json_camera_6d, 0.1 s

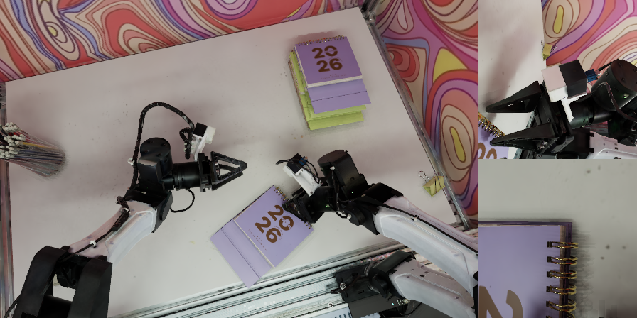R 134 107 769, -59 16 79, 66 -47 58, 42. L -1 24 684, 98 -10 19, 15 -29 -95, 59. Camera 790, 0 -29 -96
{"right": {"position": [0.134, 0.107, 0.769], "rotation": [-0.467, -0.868, -0.167, 0.662, -0.469, 0.585], "gripper": 0.042}, "left": {"position": [-0.001, 0.024, 0.684], "rotation": [-0.151, -0.952, 0.267, 0.150, -0.289, -0.945], "gripper": 0.059}}

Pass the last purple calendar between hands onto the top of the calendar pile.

{"right": {"position": [0.133, 0.108, 0.769], "rotation": [-0.469, -0.868, -0.162, 0.661, -0.466, 0.588], "gripper": 0.037}, "left": {"position": [-0.001, 0.024, 0.684], "rotation": [-0.151, -0.952, 0.268, 0.150, -0.290, -0.945], "gripper": 0.059}}
